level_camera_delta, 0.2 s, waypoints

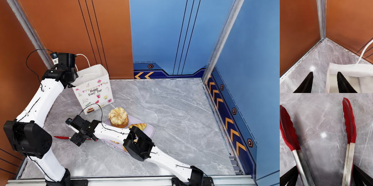R -373 848 418, -58 77 28, 44 0 90, 94. L -414 542 611, -53 52 66, 78 1 62, 40. Camera 863, -1 75 66, 100 1 0

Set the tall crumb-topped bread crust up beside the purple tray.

R502495500501500500501 L500500500500500500501
